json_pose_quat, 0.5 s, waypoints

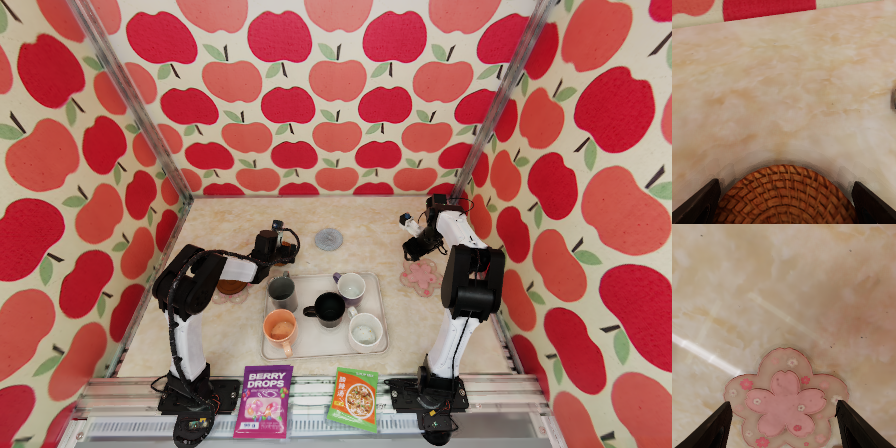R 402 -330 78, 17 13 -98, 54 -84 -2, 77. L 478 138 19, 80 -16 -58, -21 -98 -2, 92. Camera -126 -50 868, 64 -1 -77, -1 -100 1
{"right": {"position": [0.402, -0.330, 0.078], "rotation": [0.039, -0.954, -0.280, -0.099], "gripper": 0.077}, "left": {"position": [0.478, 0.138, 0.019], "rotation": [0.041, 0.882, -0.098, 0.459], "gripper": 0.092}}

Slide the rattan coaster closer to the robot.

{"right": {"position": [0.402, -0.330, 0.079], "rotation": [0.038, -0.955, -0.278, -0.095], "gripper": 0.078}, "left": {"position": [0.458, 0.141, 0.024], "rotation": [0.037, 0.908, -0.088, 0.407]}}
